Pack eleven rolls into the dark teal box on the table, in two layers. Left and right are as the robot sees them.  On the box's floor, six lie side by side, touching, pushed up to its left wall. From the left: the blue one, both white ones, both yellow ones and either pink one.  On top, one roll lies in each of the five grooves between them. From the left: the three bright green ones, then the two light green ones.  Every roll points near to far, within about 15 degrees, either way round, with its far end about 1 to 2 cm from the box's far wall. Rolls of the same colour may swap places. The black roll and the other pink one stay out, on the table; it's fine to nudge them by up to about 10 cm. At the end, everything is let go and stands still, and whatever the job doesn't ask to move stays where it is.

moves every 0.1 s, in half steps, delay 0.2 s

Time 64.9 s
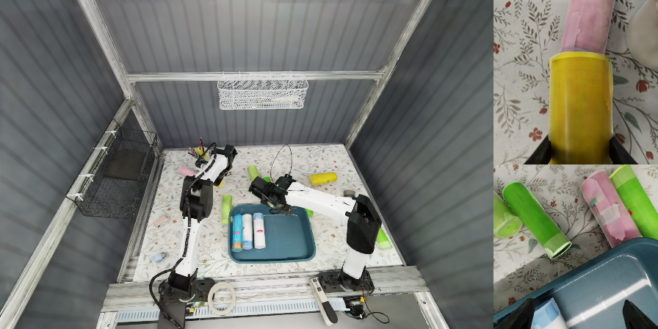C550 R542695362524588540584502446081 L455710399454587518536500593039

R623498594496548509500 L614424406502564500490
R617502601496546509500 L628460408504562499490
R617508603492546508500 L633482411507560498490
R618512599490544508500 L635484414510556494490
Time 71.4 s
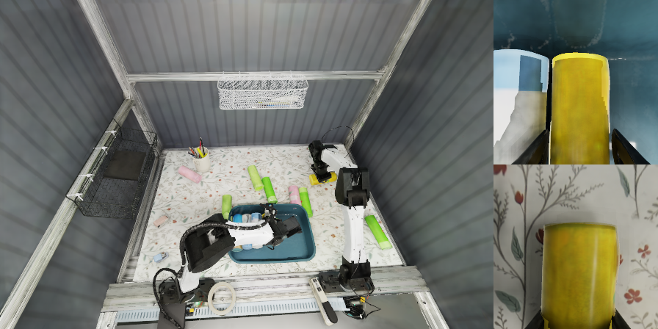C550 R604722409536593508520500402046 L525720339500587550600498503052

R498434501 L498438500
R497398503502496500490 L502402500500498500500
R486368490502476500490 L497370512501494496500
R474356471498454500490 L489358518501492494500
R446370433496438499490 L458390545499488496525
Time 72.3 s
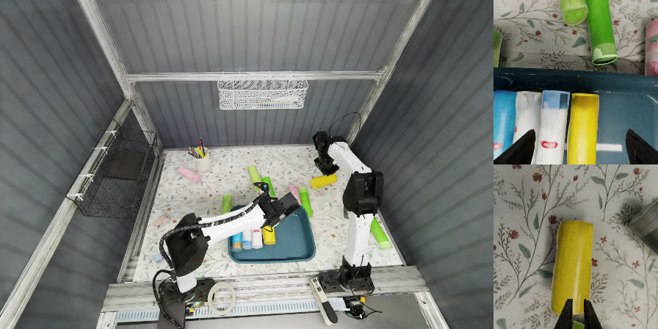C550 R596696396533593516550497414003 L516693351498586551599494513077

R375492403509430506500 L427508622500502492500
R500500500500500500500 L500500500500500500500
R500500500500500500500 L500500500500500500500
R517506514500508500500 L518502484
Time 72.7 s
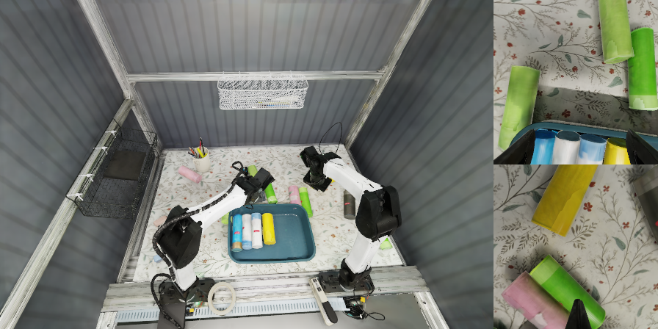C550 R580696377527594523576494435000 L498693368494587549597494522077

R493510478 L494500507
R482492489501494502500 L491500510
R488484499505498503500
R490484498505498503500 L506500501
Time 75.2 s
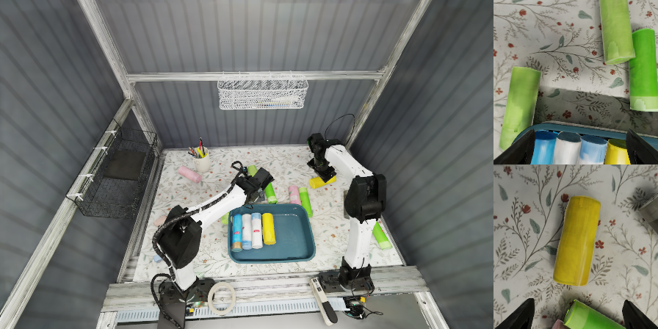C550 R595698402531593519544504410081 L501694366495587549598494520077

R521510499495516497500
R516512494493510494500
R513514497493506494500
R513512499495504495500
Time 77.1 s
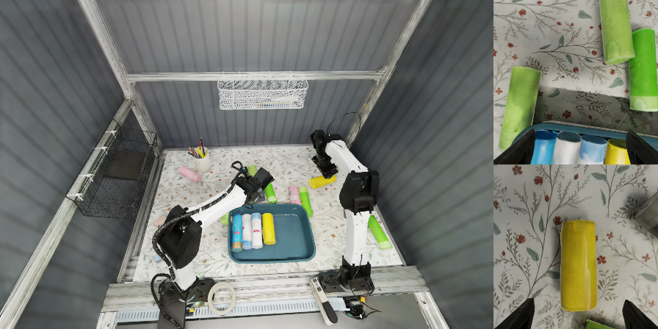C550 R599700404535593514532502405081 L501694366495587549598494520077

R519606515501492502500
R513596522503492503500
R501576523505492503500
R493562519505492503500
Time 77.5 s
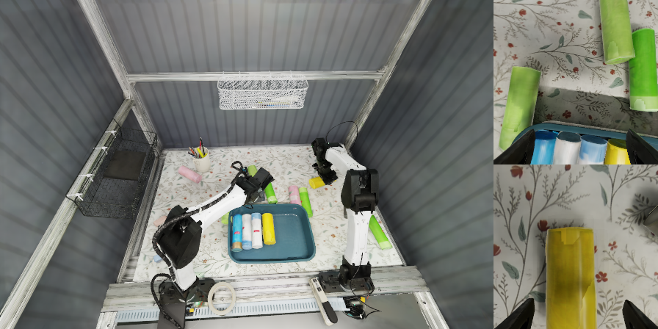C550 R604715404535593511533499406081 L501694366495587549598494520077

R491540512503494503500
R492526508503494503500
R491518502
R492516498
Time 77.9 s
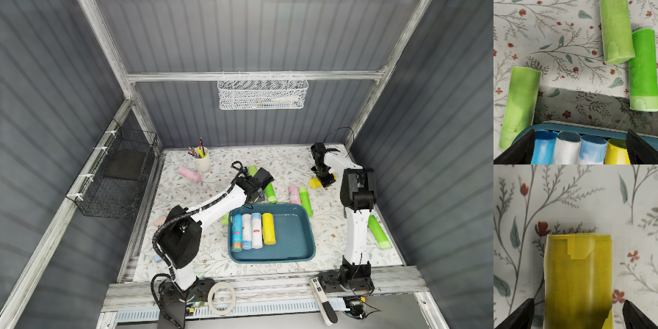C550 R604721406535593514534502406081 L501694366495587549598494520077

R493514496
R493510496
R493510496
R493506496
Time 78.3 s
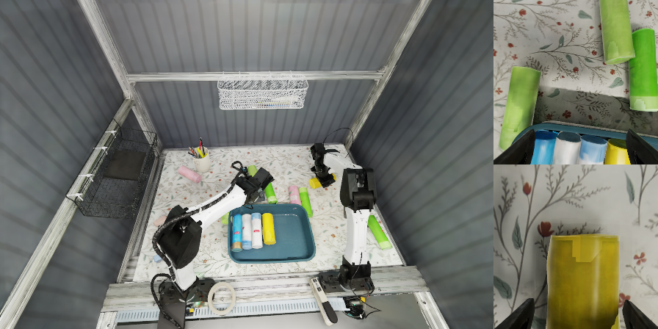C550 R604722406535592515535502406081 L501694366495587549598494520077

R494502499
R496500499
hold
hold
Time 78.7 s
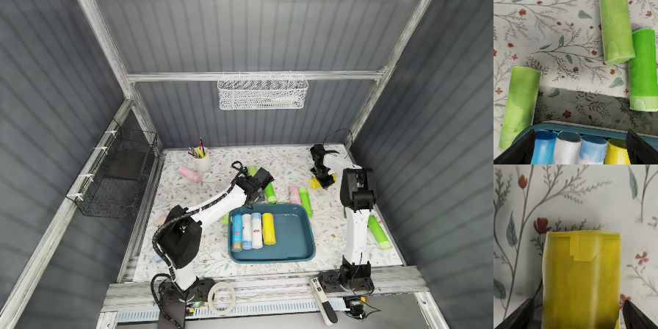C550 R603723406534593515536502407081 L501694366495587549598494520077

hold
hold
R500496500
hold
hold
R500496500
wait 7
R500496500500502500460 L493500513
R500496500500500500460 L485502527
R502496500500500500460 L466504564501500496500
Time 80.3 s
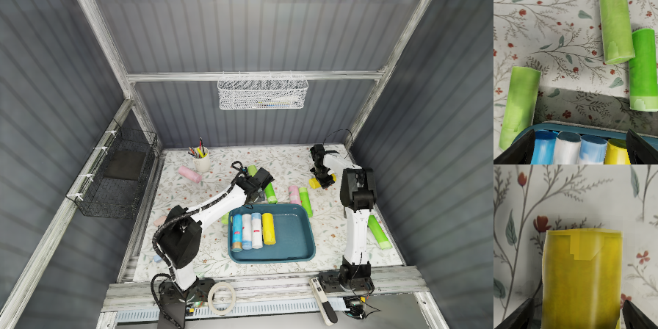C550 R603723406534593514536501407062 L501694366495587549598494520077

R502496500500500500460 L448506601502500492500
R500496502500500500460 L442510628502502490500
R500496502500500500460 L448510636504506491500
R500496502500500500460 L471506608504510491500
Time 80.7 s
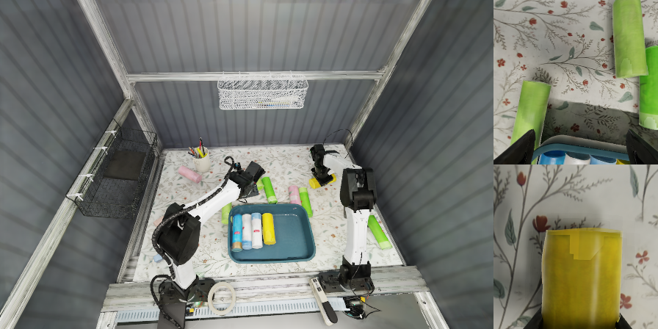C550 R603723406534593514536501407048 L491695377495588547596492526077

R500496502 L489500580504512493500
R499482504 L505498547503512495500
R499468504 L514496528505512497500
R499426506502498500490 L514500520504508499500
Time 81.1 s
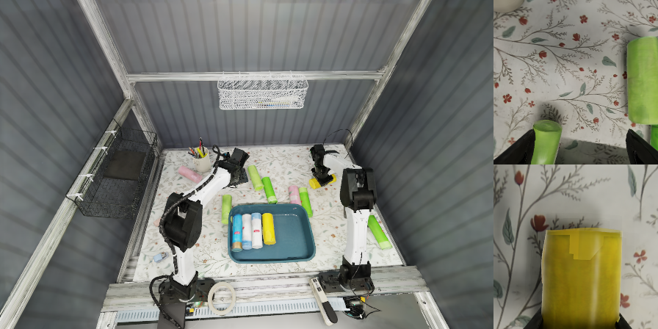C550 R603723405534593513536500407048 L485696390498588548596488526077

R497390505504494501490 L512500517502506499500
R482358489504474501490 L510500517
R470342472504454501490 L510500517
R439374431500438500490 L509500515
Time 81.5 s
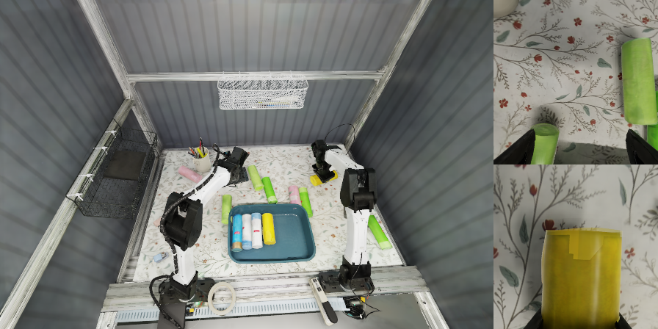C550 R603712406533593515538501408048 L486696390500588548596487524077

R407416407498428500490 L506500510
R383472381494426499490 L503498505
R374500385496428499490
R376510391502432500490
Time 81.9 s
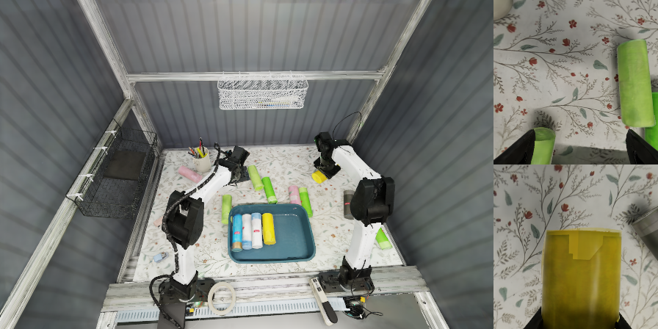C550 R592693391527593524565501424048 L487696392501588548597487522077

R377504398506436501490
R376498400509438504490
R376496400509440504490
R377500396507440506490
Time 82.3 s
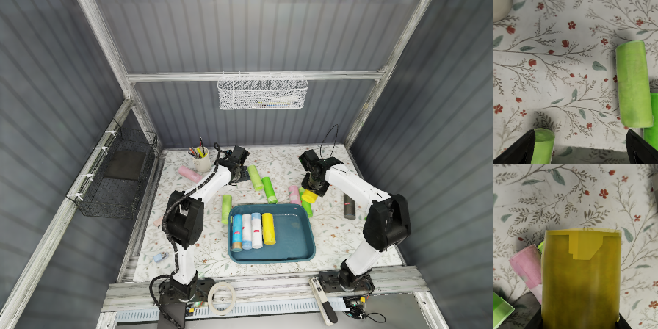C550 R572694369518594529588498452048 L487696392501587549597487522077

R378504392505442503490
R388512396503444503490
R394520402503448503490
R422540431503464503490
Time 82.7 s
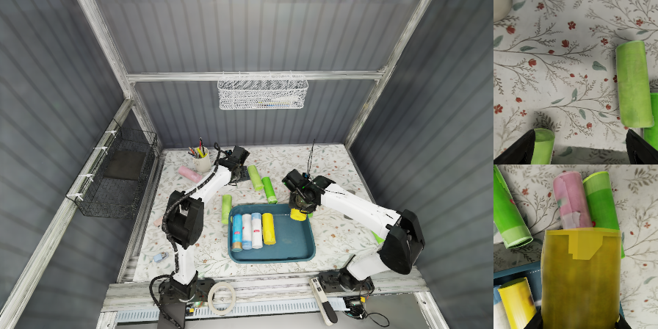C550 R552693350505594535599500486048 L487696392501587549597487522077

R441556455503476505490
R463584485503492505490
R471606501505498505490
R475612510505500505490
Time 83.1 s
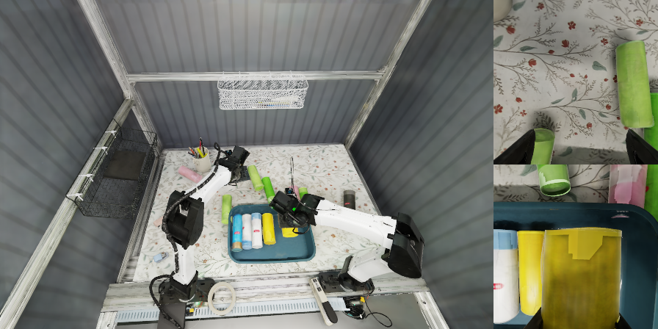C550 R543700339500594535600499504048 L487696392501587549597487522077

R474606512504500507490
R465580516508500510490
R459564517508500510490
R453544513508500510490
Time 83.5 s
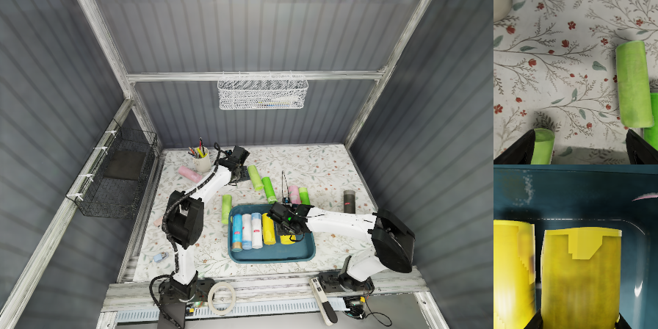C550 R543716338501594533600497504048 L487696392501587549597487522077

R454528509506500508490
R468518506505502505490
R477510509505502503490
R481506510505502505490
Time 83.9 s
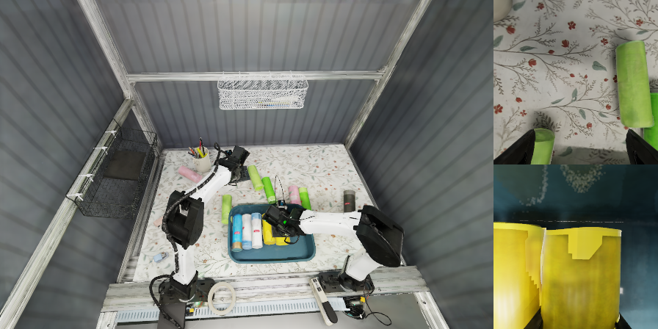C550 R539721338499594534600499505047 L487696392501587549597487522077

R481504510505502505490
R481504510505502503490
R483504510
R485504509
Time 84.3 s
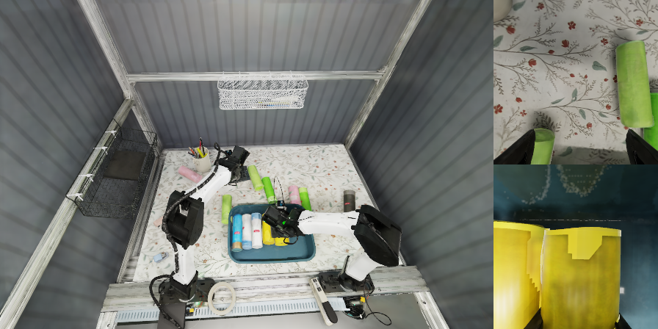C550 R538721339499594535600500504047 L487696392501587549597487522077

R492502506
R493500504
R493500502
R495500503
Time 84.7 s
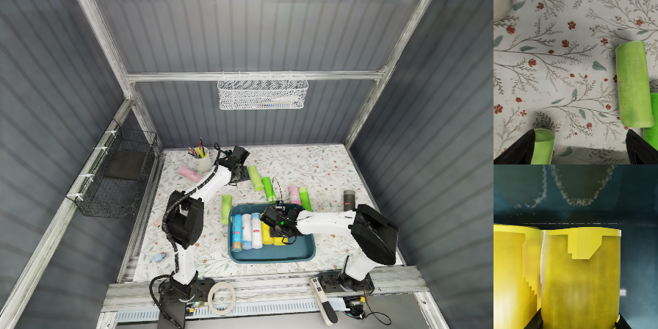C550 R537722339499593536600500503047 L487696392501587549597487522077

R496500501
hold
hold
hold
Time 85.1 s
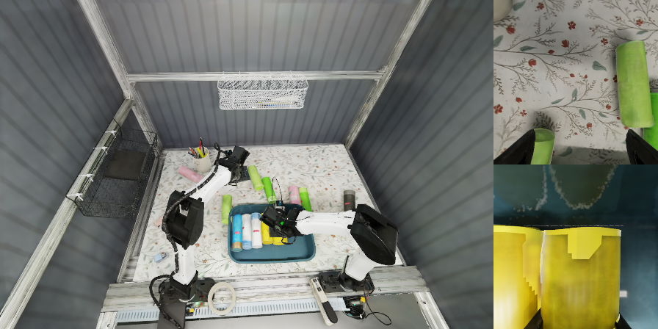C550 R536722340498593537600501503047 L487696392501587549597487522077

R498500500500498502514
R498500500500498502514
R500500500500498502513
hold
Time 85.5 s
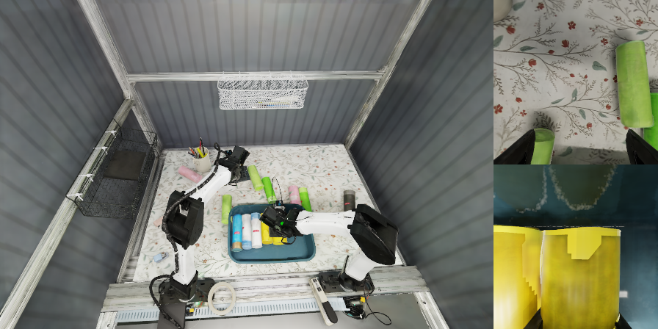C550 R536722340498593537600501503059 L487696392501587549597487522077

hold
R503500497
R503486497
R503472497
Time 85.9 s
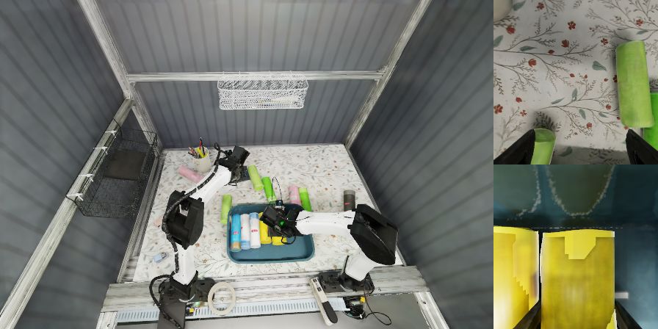C550 R536722340498593537600501503060 L487696392501587549597487522077

R503430497495500497500
R503388497494502492500
R508362508487504485500
R526360513483504477500
R568414535474506463500
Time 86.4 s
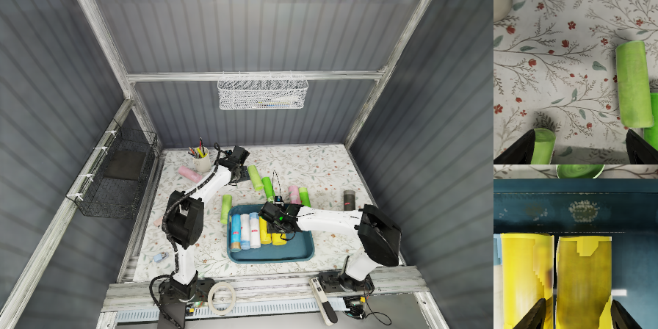C550 R531707343495593538600504504060 L487696392501587549597487522077

R599470557467506451500
R617528586460504443500
R613550602460500447500
R599546601463496456500
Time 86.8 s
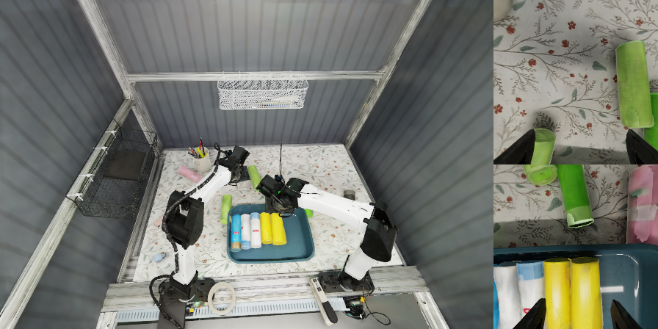C550 R536694357507595531600494497060 L487696392501587549597487522077

R586536593468494463500
R566524559474492471500
R554518532478492474500
R543510500481492479500
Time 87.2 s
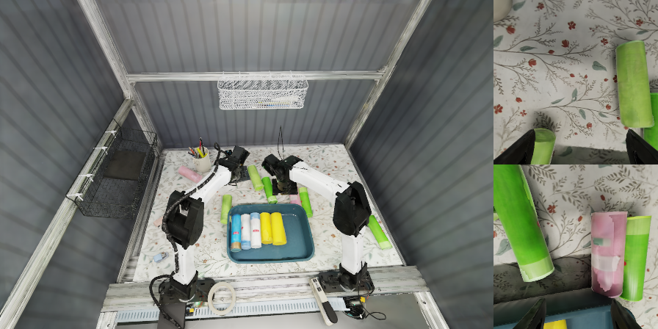C550 R546701378520596520598480496060 L487696392501587549597487522077

R534506488486494482500
R530506480487496485500
R527506482489498485500
R529506482489500485500
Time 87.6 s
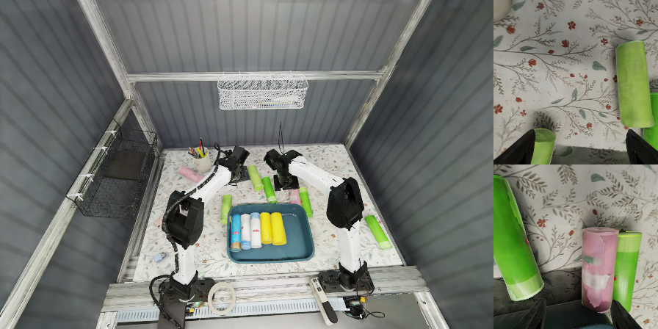C550 R549701380522596518597477500060 L487696392501587549597487522077

R527506482489500485500
R523506483491500487500
R515506487492500492500
R510504494495500495500
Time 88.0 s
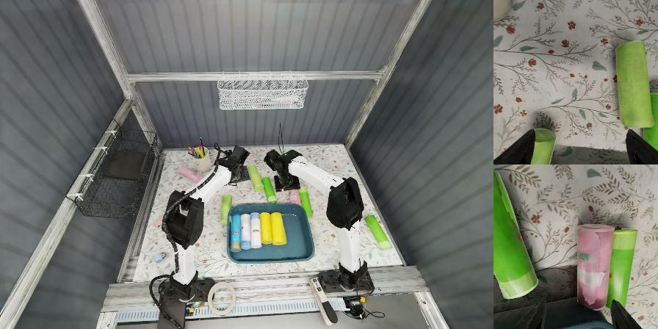C550 R551701379526595516596473501060 L487696392501587549597487522077

R505502497
hold
hold
R497498503
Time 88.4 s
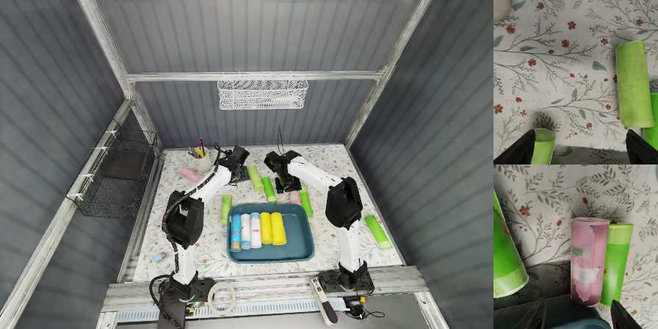C550 R552702377529595513596470502060 L487696392501587549597487522077

R499498504
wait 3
R504512501
R508522502
R518552502
R529578501
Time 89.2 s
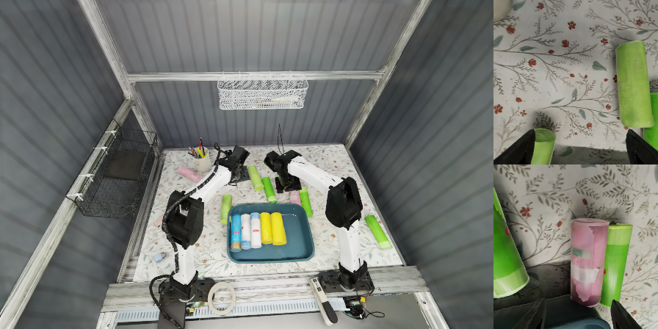C550 R552702378529595514596471502060 L487696392501587549597487522077

R526582502
R518570509507500504500
R504550516509498506500
R499540514509498506500
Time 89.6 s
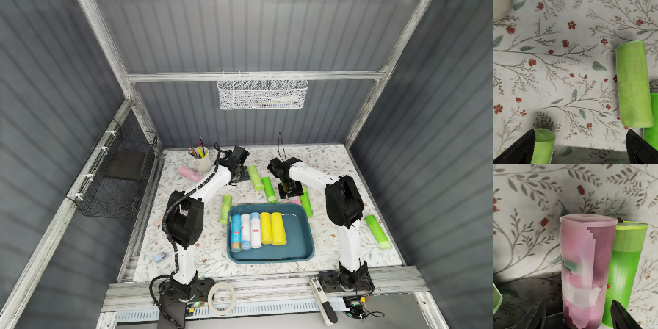C550 R558715376531595510595469502060 L487696392501587549597487522077

R497532512507498504500
R499534506
R498526501
R496522499
